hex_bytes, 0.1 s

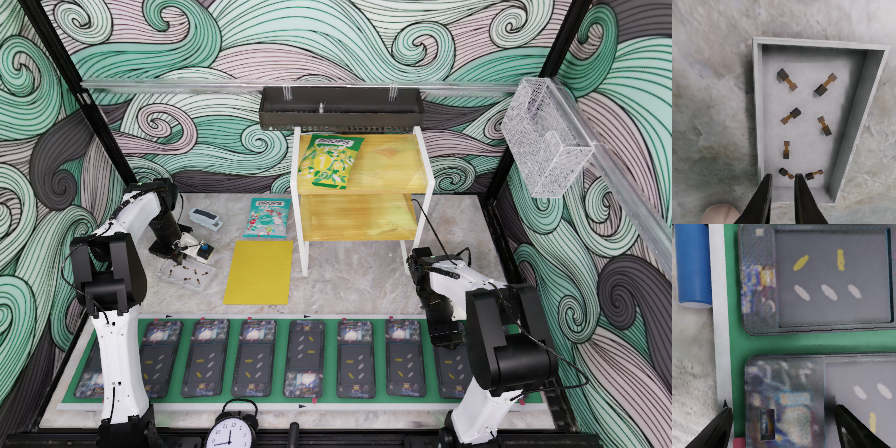R 273 842 386, 40 91 -6, -3 -5 -100, 78. L -417 842 590, 0 100 -2, -32 -2 -95, 16. Camera 887, 0 76 65, 100 -1 0

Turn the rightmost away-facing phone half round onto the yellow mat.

8008048047F8803803997800800800800800800D11
